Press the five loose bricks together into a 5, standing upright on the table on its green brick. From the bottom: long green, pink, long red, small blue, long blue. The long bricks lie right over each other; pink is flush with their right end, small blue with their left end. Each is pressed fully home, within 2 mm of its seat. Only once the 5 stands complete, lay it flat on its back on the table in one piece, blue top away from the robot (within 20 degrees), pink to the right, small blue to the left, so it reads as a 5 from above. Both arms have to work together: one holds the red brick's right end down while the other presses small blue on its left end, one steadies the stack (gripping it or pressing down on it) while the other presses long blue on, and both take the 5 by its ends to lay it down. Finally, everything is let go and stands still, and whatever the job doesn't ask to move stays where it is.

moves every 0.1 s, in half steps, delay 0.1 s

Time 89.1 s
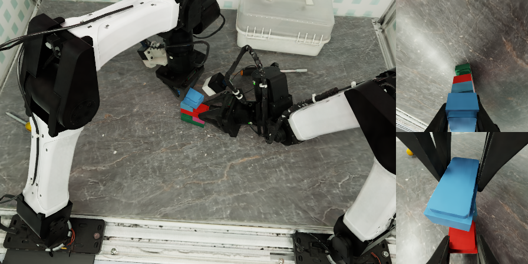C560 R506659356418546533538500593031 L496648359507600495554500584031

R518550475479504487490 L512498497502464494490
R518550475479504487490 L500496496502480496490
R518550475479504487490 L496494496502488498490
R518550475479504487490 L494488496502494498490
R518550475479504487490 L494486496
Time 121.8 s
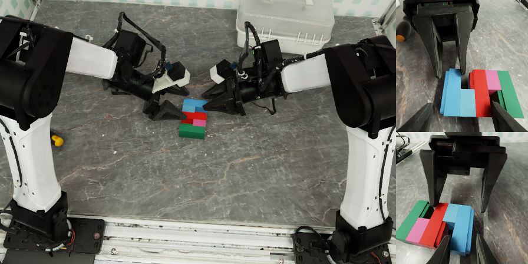C560 R508663365407537495495503600031 L496663362585551491491498400071

R555460510508500501500 L452460505508502495500
R536466506508498501500 L466466500508502495500
R516470497506496502500 L484468495508504493500
R502470494506496504500 L497468492508506493500
R498468496508496503500 L502468496508506493500
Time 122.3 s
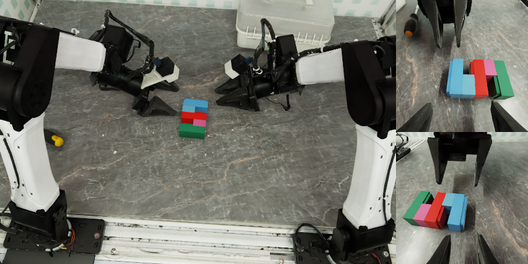C560 R516661367408539497498502600031 L489661364585553492492498400071

R498468500508498503500 L502468498507504491500
R498468500508498503500 L504466500507504491500
R498472502506498504500 L502470500508502493500
R498482500 L502482500506502496500
R498496500 L500492500
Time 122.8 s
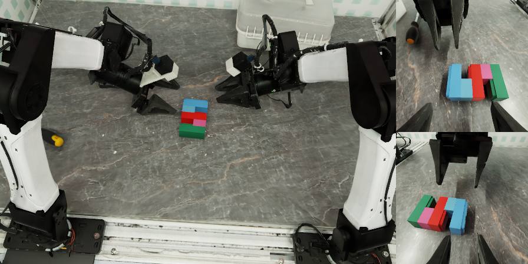C560 R516657367407537497496499600031 L490657363586551492490502401071

hold
hold
L498504500
L498504500
L498504500
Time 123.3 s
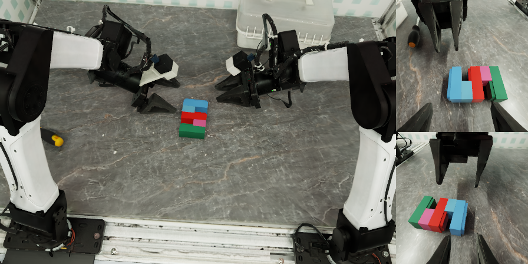C560 R516657367407537497496499600031 L490656363586550492489503401071

L498504500
hold
hold
hold
hold
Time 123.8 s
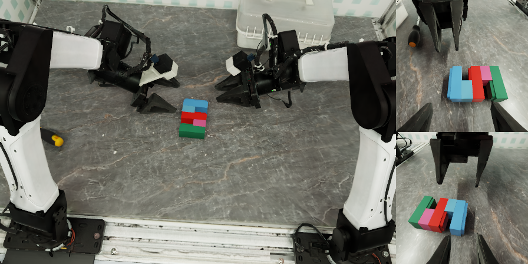C560 R516657367407537497496499600031 L490656363586550492489503401071

hold
hold
hold
hold
hold
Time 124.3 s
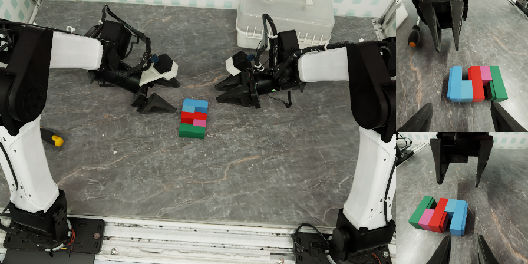C560 R516657367407537497496499600031 L490656363586550492489503401071

hold
hold
hold
hold
hold
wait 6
done
